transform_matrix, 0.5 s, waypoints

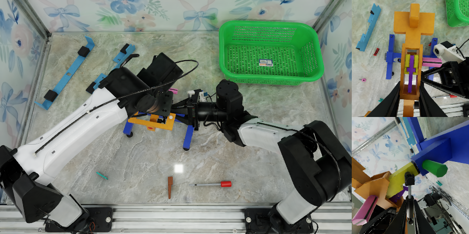R 308 25 165, 11 98 -18, -53 -9 -84, 14. L 312 62 214, 39 -8 -92, -19 -98 0, 33. Camera -2 0 844, 39 1 -92, 0 -100 -1
right matrix: 0.840 -0.532 0.112 0.308 -0.188 -0.090 0.978 0.025 -0.510 -0.842 -0.175 0.165; gripper: 0.014
left matrix: 0.899 -0.191 0.395 0.312 -0.175 -0.982 -0.077 0.062 0.402 0.000 -0.916 0.214; gripper: 0.033

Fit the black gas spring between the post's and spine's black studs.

right matrix: 0.842 -0.528 0.112 0.300 -0.187 -0.091 0.978 0.028 -0.506 -0.844 -0.175 0.169; gripper: 0.000
left matrix: 0.900 -0.194 0.390 0.311 -0.180 -0.981 -0.073 0.063 0.397 -0.004 -0.918 0.214; gripper: 0.000
